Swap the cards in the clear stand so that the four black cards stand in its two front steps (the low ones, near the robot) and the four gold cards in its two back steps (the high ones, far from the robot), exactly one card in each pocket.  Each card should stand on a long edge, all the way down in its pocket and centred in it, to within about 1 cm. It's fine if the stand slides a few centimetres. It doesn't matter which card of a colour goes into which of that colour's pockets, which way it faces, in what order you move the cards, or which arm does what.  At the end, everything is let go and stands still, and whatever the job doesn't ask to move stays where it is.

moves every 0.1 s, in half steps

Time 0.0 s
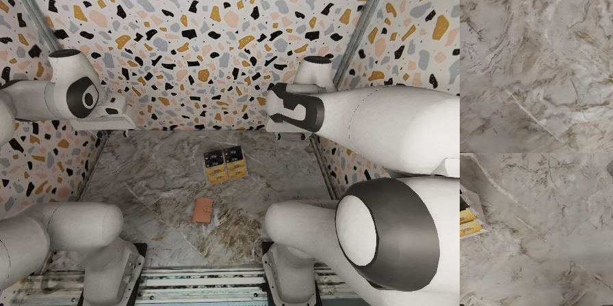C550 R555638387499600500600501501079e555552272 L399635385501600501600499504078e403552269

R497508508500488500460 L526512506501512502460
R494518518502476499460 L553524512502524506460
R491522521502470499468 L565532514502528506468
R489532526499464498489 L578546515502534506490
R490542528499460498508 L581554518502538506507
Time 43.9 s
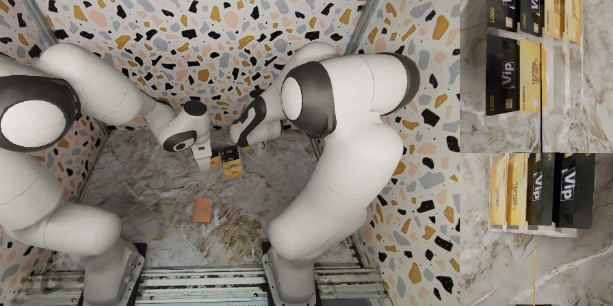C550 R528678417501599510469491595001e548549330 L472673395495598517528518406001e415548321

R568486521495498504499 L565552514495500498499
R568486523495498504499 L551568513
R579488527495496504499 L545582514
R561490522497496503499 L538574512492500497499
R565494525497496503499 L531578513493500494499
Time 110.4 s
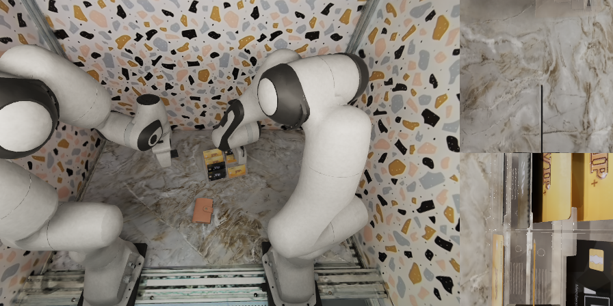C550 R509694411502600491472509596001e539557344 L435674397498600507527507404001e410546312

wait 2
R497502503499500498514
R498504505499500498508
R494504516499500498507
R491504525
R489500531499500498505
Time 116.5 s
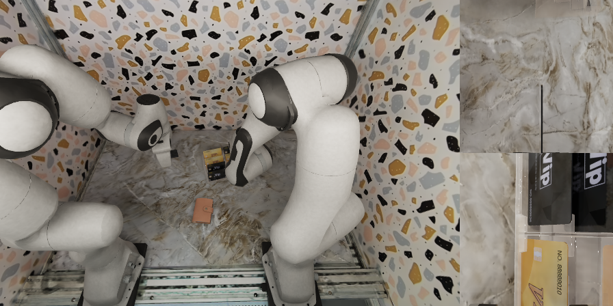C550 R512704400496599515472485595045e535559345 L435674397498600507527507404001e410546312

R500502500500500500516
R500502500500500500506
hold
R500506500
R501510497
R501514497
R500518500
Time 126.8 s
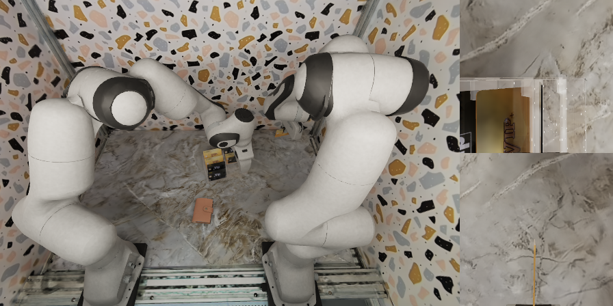C550 R566674436500600507473493596001e557553340 L510692407496599514528515405001e433570352

L495500498
L494500496
L494502496
L496500495
L497500497
hold
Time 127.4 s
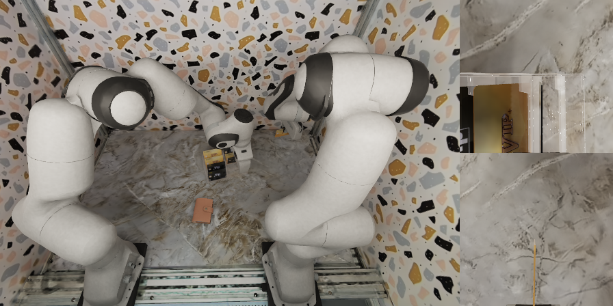C550 R566674436500600507473493596001e557553340 L509692407496599514527515405001e433569352

hold
hold
hold
hold
hold
L506508504498498501499
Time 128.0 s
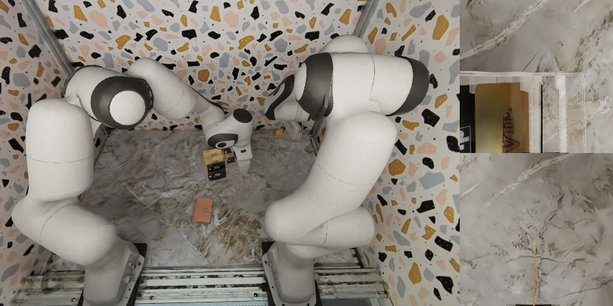C550 R566674436500600507473493596001e557553340 L509692407497599514527515405001e433569352

L509514507
L509520507
L509526505
L509534507493496499499
L509540507488496497499
L510544504488496497499
L513546505490498496499
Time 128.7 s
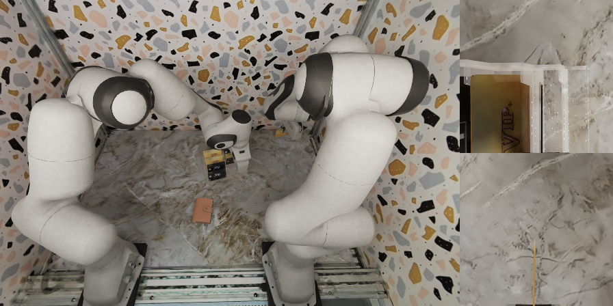C550 R566674436500600507473493596001e557553340 L507694407496599513527514405001e433570353

L517538504490498496499
L519536499492498497499
L519534499492496497499
L519530499492496497499
L519526494495496498499
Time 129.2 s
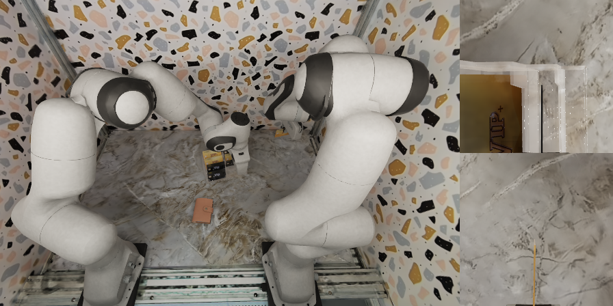C550 R566674436500600507473493596001e557553340 L507697406497599511527512404001e433572354

L518524492495496498499
L518522492495496498499
L518520492495496498499
L517520495495496498499
L517518495495496498499
L517518495495496498499
L517518495495496498499
L517518495495496498499
L515514500
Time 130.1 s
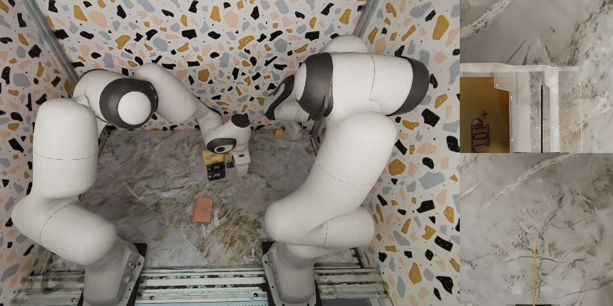C550 R566675436500600507473493596001e557553340 L508700405497599510527510404001e434573355

L514508503
L509502505
L503498503
L498496501
L497494499
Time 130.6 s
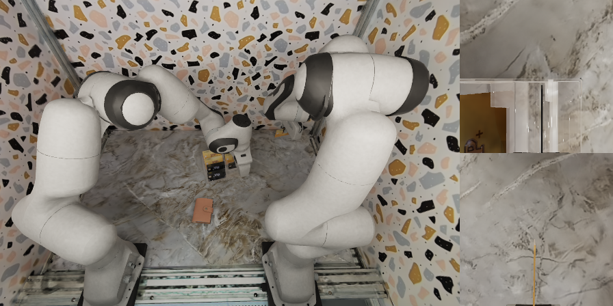C550 R566675436500600507473493596001e557553340 L510701406498600509529509405001e435575356

L497496497
L497496497
L495496498
L495496498
L495496498
L497496499
L497494499
L497494499
L497494499
L497494499
L497496499
L497496499
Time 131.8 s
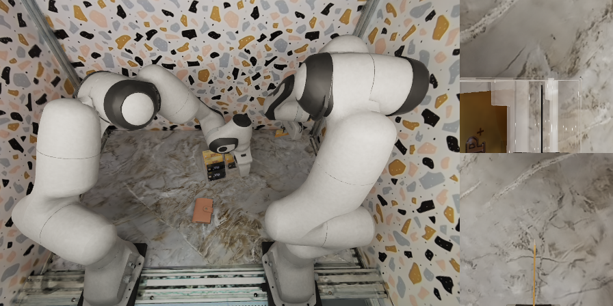C550 R566675436500600507473493596001e557553340 L510700406498600509529509405001e435574356

hold
hold
L497500497
L497502497
L497502497
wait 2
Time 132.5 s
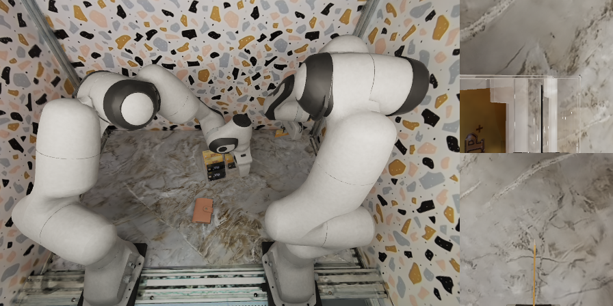C550 R566675436500600507473493596001e557553340 L509700405497600508529509405001e435574356

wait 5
L500500500502500499514
L499498498502500499507
L499496513502500499506
L499492529
L500490535500498500505
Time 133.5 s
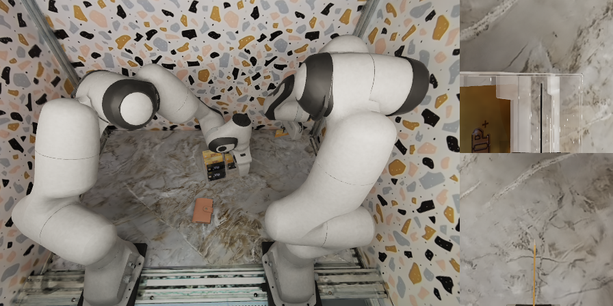C550 R566675436500600507473493596001e557553340 L509700406497600509529509405002e434574356

L498490538500500500505
L496488526500502500505
L492488512
L491480504
L490472498
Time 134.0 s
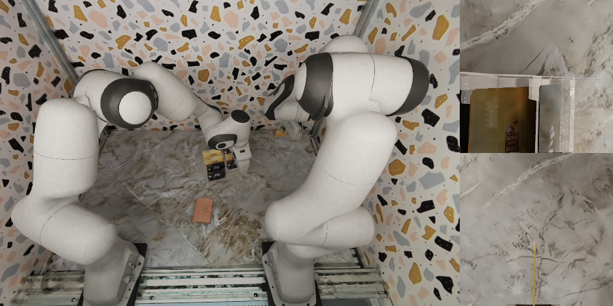C550 R566675436500600507473493596001e557553340 L508697409498599510531510406004e433573355

L490454498496506502500
L491438499496506502500
L488430527487506499500
L485428552479506496500
L483454557478506494500
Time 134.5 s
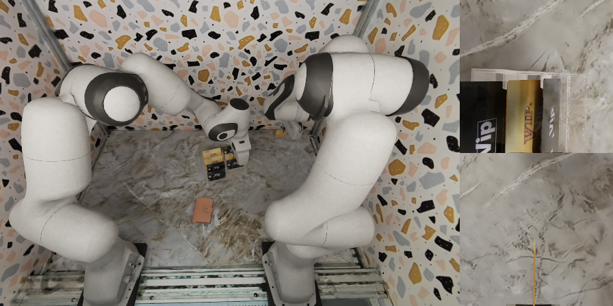C550 R566675436500600507473493596001e557553340 L506686411498600505531505405004e430568352

L488480555484506494500
L496504541487504495500
L505518526487506495500
L513524521487506495500
L516524522487506495500
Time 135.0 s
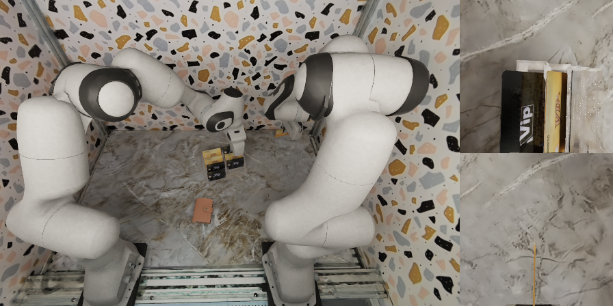C550 R566675436500600507473493596001e557553340 L503684417500600499532499405004e426568354

L516522522490506496500
L515518520492506497500
L514516518492506497500
L513514516494506496500
L513514516494504496500
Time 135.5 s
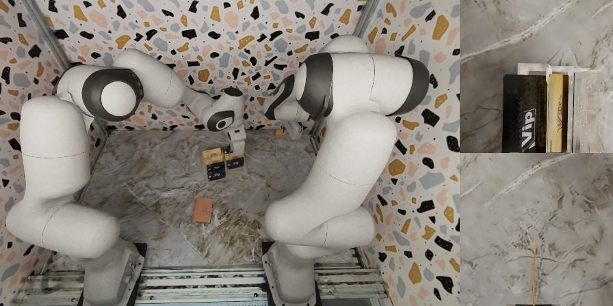C550 R566675436500600507473493596001e557553340 L504685417500600497530497405004e426570356

L511514515494504496500
L509512511
L505508507
L503502503
L501496497
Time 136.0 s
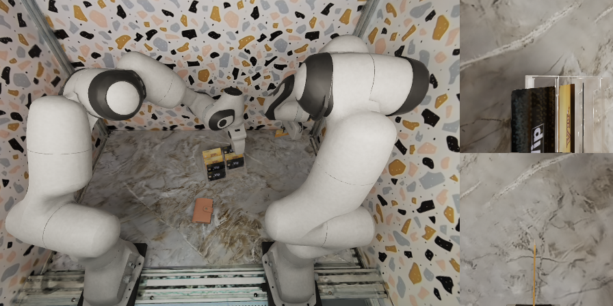C550 R566675436500600507473493596001e557553340 L505687420502600494529494404004e426573359

L500494496
L498492494
L497494497
L495494498
L495494498
L495494498
L495494498
L495494498
L495496498
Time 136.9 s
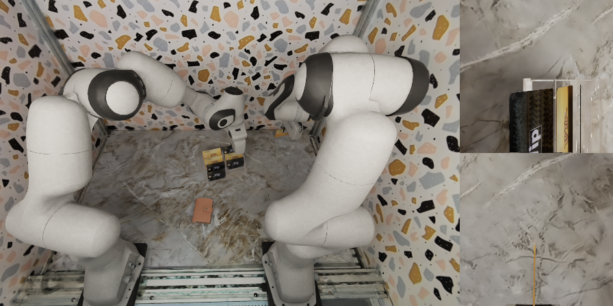C550 R566675436500600507473493596001e557553340 L505686420502600495529494404004e426573359

L495498498
L496500495
L496502495
L498502496
hold
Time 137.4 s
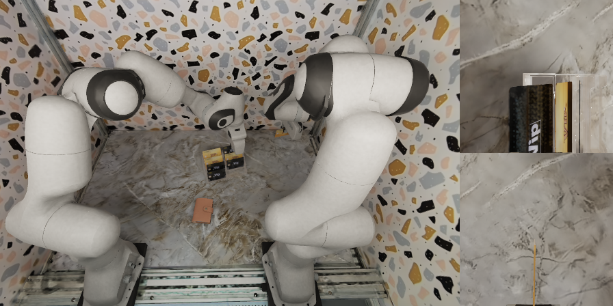C550 R566675436500600507473493596001e557553340 L505686419502600495529494404004e426572359

hold
hold
hold
hold
hold
L501502502502500499540
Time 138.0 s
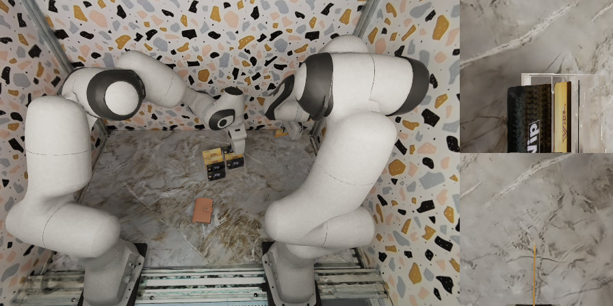C550 R566675436500600507473493596001e557553340 L505686419502600495529495404011e426572358

L501502502502500499540
L500502500500500500537
L500502500500500500516
L500502500500500500507
hold
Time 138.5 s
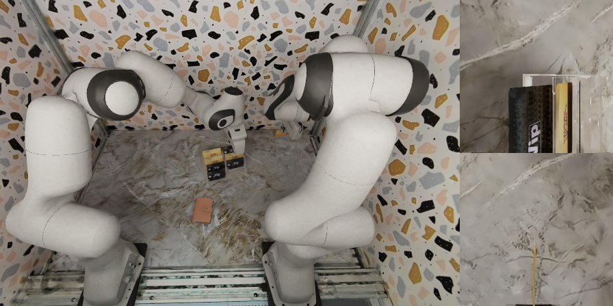C550 R566675436500600507473493596001e557553340 L505686419502600495529495404053e426572358

L500506500
L502512499
L502518499
L502522499
L502520499
L504516500
L505512502
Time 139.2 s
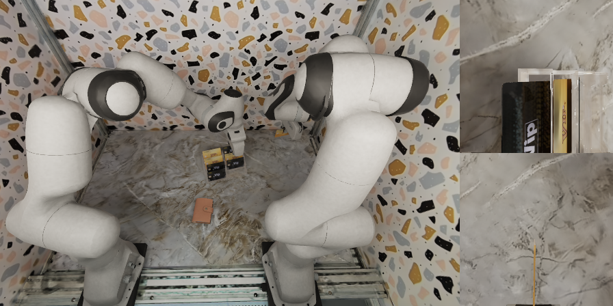C550 R566674436500600507473493596001e557553340 L504688418502600495529495404053e426572358

L506510504
L506510504
L506510504
L506510504
L504510505
L505506507
L505504507
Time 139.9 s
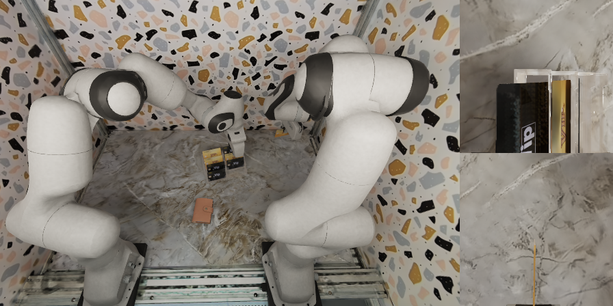C550 R566674436500600507473493596001e557553340 L505689418502600494529494404053e426573359

L503500507
L502498506
L502498504
hold
hold
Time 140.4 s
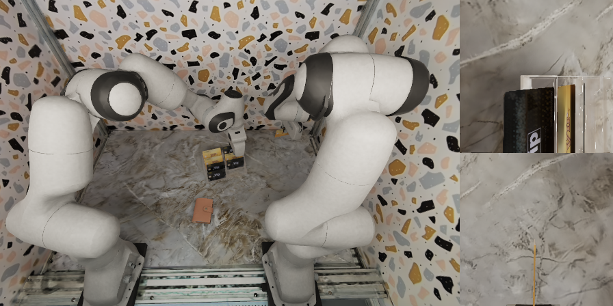C550 R566674436500600507473493596001e557553340 L505689419502600495529495404053e427574359

hold
hold
hold
L496496495498500501460
L493492494500502500460
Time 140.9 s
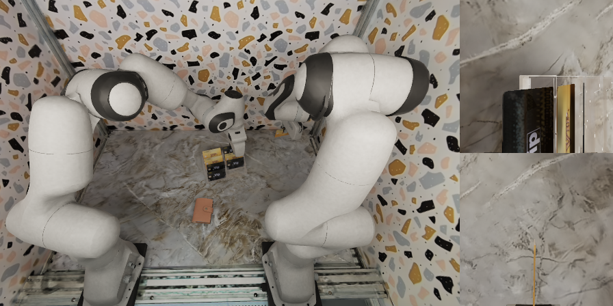C550 R566674436500600507473493596001e557553340 L505689419502600495529495404029e427574359

L493488494500502500460
L493484494500502500481
L494484496
L490486498
L491484499
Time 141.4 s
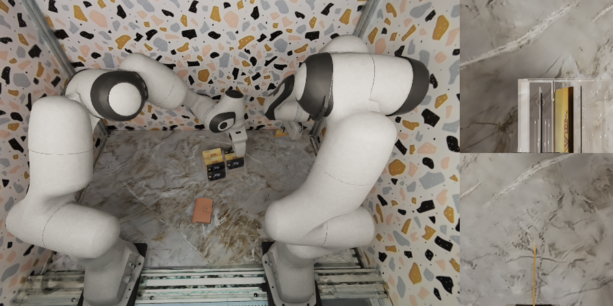C550 R566674436500600507473493596001e557553340 L506689419502600495528495404001e427574359

L491482499
L491472499501500502499
L490464498503500503499
L490456498
L490450498508500503499
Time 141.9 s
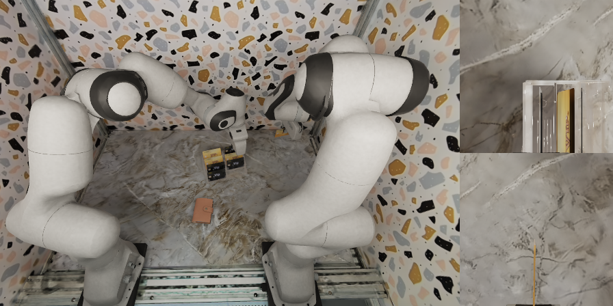C550 R566674436500600507473493596001e557553340 L506686420502600496528496404001e427573359

L491436493510500504499
L489426489515500505499
L498440460518500507499
L506458428522500510499
L502476428516500508499
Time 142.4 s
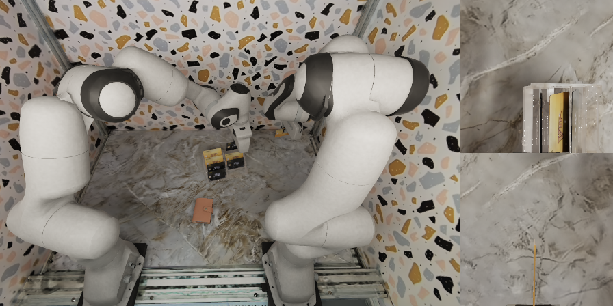C550 R566674436500600507473493596001e557553340 L509679417499600504529504404001e428569354

L504494416516502506499
L500506418517502504499
L493510431517500504499
L489528442514500503499
L484538457512500502499
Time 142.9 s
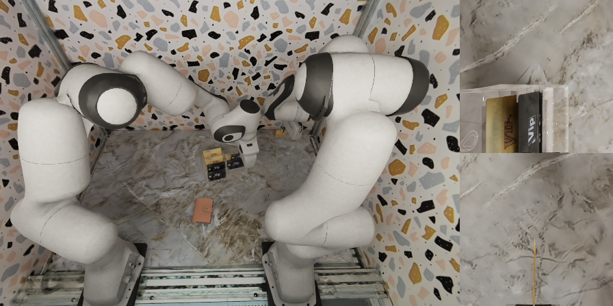C550 R566674436500600507473493596001e557553340 L513683404496599512528513405001e432566349

L482542468509500501499
L483530481
L485530491
L488530498
L489532500
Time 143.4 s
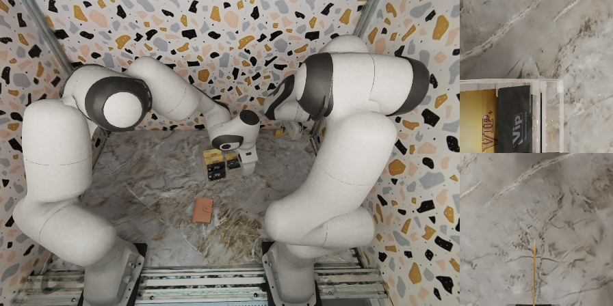C550 R566674436500600507473493596001e557553340 L512689401494599515527516405001e434567349

L491534499
L493530499
L495526498
L497522499
L498520501
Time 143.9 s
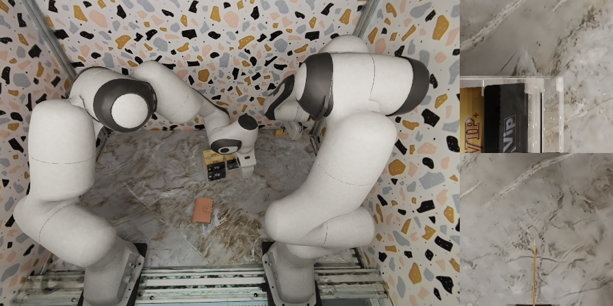C550 R566674436500600507473493596001e557553340 L511694401494599515527516405001e435569350

L499516503
L499512503
L500506504
L500502504
L500500504
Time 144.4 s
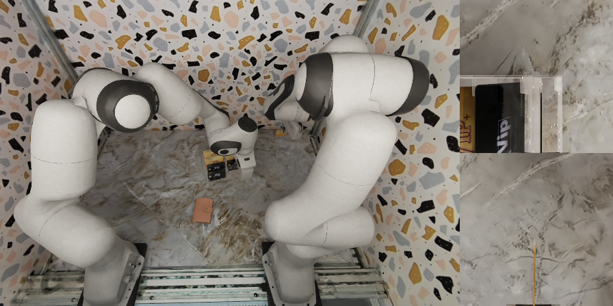C550 R566674436500600507473493596001e557553340 L511696400495599515527515405001e436570351

L498500505
L497500503
hold
hold
hold
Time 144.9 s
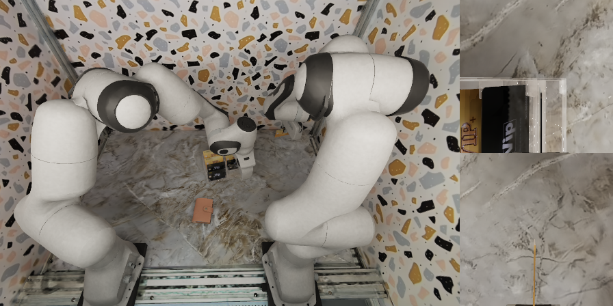C550 R566674436500600507473493596001e557553340 L511696401496599515528516405001e436570351

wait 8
L503504503
L507510506
L508516503
L508524503
L508530503495502498499
L507532506490502496499
